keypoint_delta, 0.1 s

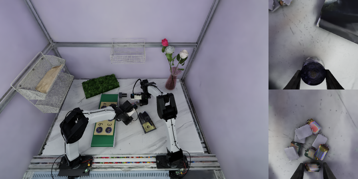R 61 883 570, -29 96 1, 7 1 100, 33. L -42 856 407, 26 94 24, 66 1 -75, 42. Camera 897, 0 77 63, 100 0 0

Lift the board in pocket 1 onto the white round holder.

R500502499501500500500500500 L502513501491502501499501492
